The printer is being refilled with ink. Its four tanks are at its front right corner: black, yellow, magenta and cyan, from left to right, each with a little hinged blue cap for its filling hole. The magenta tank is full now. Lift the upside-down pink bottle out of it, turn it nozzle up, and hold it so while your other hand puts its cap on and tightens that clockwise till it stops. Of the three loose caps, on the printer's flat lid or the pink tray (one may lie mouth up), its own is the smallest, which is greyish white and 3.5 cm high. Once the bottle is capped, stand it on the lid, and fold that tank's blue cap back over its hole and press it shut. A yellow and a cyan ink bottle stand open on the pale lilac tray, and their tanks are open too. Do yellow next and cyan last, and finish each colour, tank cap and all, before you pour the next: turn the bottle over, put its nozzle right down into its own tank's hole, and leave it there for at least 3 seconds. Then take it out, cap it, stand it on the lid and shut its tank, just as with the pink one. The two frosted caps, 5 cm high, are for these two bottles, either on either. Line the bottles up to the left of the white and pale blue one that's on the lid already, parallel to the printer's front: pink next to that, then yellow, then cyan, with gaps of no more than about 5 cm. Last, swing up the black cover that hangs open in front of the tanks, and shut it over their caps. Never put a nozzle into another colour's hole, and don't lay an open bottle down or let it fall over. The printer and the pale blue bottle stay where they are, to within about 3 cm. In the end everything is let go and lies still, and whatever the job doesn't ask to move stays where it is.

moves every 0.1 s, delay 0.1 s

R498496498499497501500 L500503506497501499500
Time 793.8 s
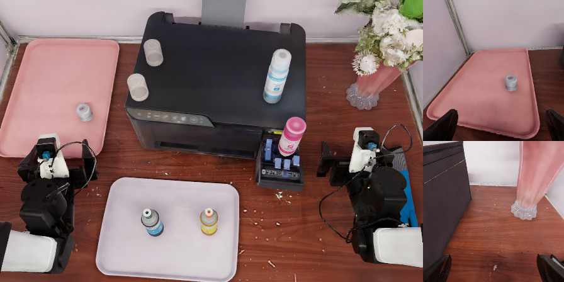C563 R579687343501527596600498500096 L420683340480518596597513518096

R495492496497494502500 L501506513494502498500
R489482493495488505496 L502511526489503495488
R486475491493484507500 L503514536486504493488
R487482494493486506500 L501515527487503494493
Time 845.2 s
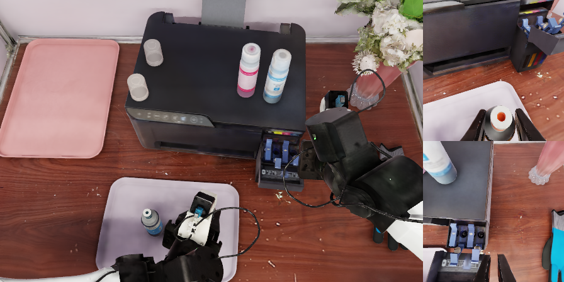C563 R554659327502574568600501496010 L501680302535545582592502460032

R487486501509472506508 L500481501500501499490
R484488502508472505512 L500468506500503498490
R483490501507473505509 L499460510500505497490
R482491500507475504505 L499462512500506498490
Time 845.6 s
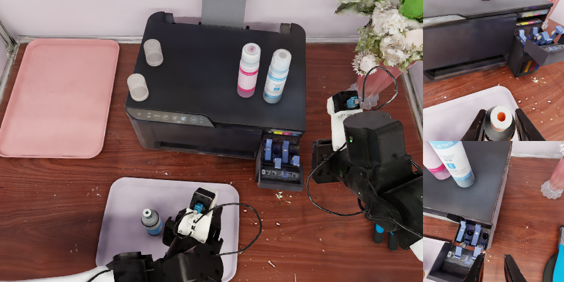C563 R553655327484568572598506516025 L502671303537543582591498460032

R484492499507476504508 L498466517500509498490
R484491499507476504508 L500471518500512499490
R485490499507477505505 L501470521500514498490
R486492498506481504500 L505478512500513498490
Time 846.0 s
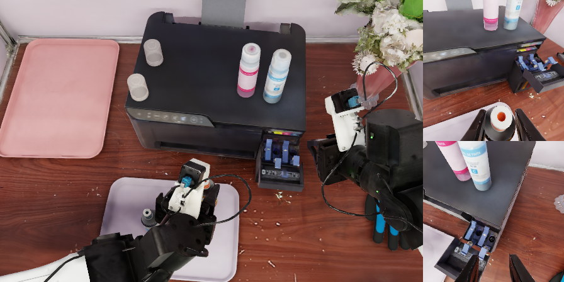C563 R551652328469564571594509533033 L500659310542540581590494456032

R486492497506481504508 L509475511501515496490
R486492497506480504508 L510472511501516495490
R487490497507479505505 L510464518502517493490
R488492497506483504500 L509468512502514493490
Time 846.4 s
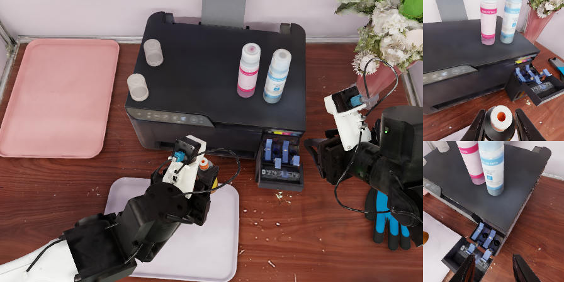C563 R550650328457559568588510546041 L500652317550538578586490449032

R486491497507481504508 L514467509503517492490
R486491497507479505508 L517467510503520490490
R488491498507479505505 L516466512503519490490
R486489498508476506509 L522463514504521488490
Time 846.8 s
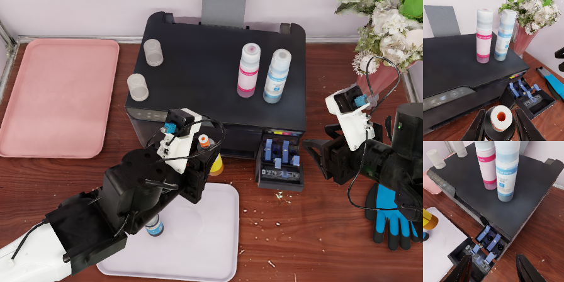C563 R549649327447555565581511558049 L500642323561532573579484441032

R484485497509473507508 L528464513504525486490
R485484497509477506500 L525473508504521489490
R485480495510476506508 L525469508505522487490
R485479493511473507508 L527463507506524485490
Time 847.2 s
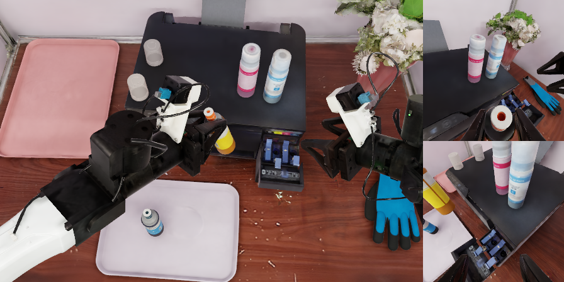C563 R547647328434549556569511572060 L505635328573526563568476430032

R486478494511471508513 L530458512507526482490
R486481492510469508509 L531458512508527480490
R484482488509468509512 L535467502508528480490
R485482486509468509508 L538473495508529479490
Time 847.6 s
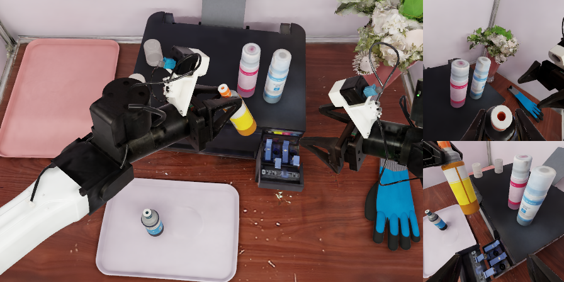C563 R545642330420541543550505587076 L513627335587512548550470419032

R487484485507473509508 L542481488508528480490
R489487484505478509500 L542485485508526480490
R492491484503485508500 L531485484508520484490
R494493486501490507500 L527483482508515487490
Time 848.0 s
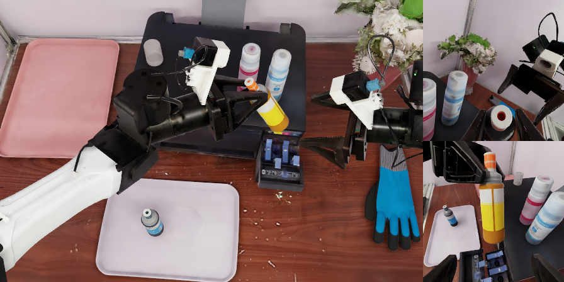C563 R542639329411535529530500595083 L525628335595498531528464411032

R496494489499493506500 L523480482508512490490
R497494492498495506500 L522481486508509492490
R497494493498496506500 L520489489506508494490
R497495494497497506500 L513497493504506496490
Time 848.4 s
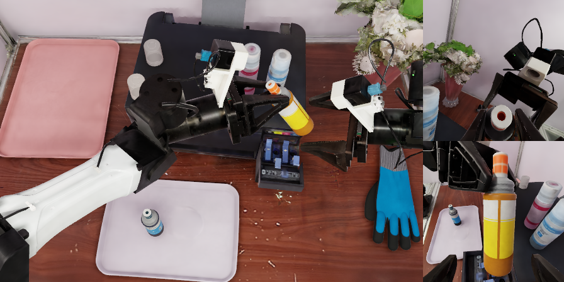C563 R542638327410534526527499596083 L532623331597489523518467407032

R498496495497497505500 L511500495503504497490
R498497497498498504500 L510499495503504498490
R499499498 L511498494503504498490
L512498495503503498490
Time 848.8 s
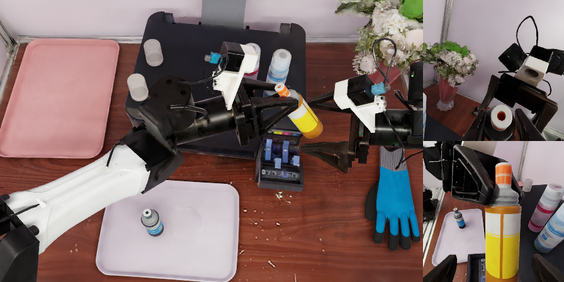C563 R541637326407530523525502597083 L535623330597488521516467407032

L511499496503502498490
L511501497502502499490
L508501498502502499490
L506501499502502499490
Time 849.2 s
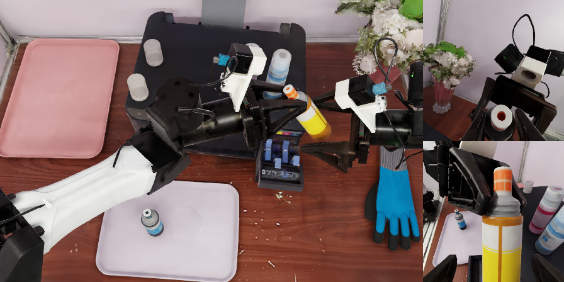C563 R541637326407530523524502597083 L538622329597487520515467407032

L504502500
L503503500
L503503499
L503503499502502499490
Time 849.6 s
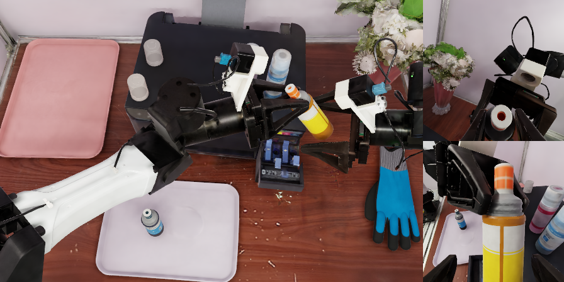C563 R541637326407530523524502597083 L538622329597487521515467407032

L503503499502502499490
L502500498502502499490
L501497498
L500496497
